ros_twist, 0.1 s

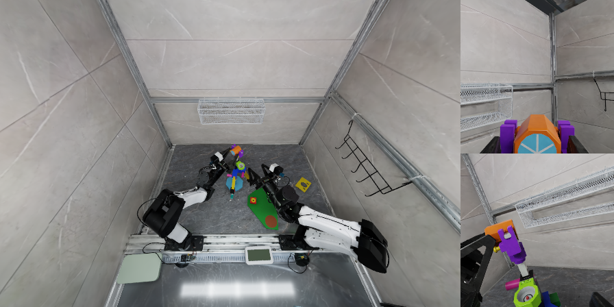R 269 -72 332, 87 46 18, 50 -81 -31, 91. L 338 49 369, 59 -64 49, -72 -69 -3, 53. Camera -122 65 910, 65 -1 -76, -1 -100 0

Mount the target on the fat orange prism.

right_twist: {linear: {x: 0.019, y: -0.108, z: -0.065}, angular: {x: -0.18, y: 0.24, z: -0.28}}
right_gripper: {position: 0.092}
left_twist: {linear: {x: -0.027, y: 0.030, z: -0.033}, angular: {x: 0.02, y: 0.00, z: 0.04}}
left_gripper: {position: 0.053}
